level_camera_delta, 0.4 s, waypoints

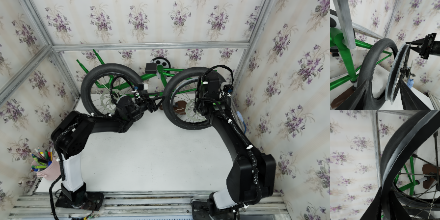R 180 469 613, 12 21 97, -1 98 -21, 15. L -27 565 604, 84 -15 52, 45 -35 -82, 62. Camera 840, 0 74 67, 100 0 0

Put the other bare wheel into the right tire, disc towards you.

R498500500500499501485 L491532542512496529501
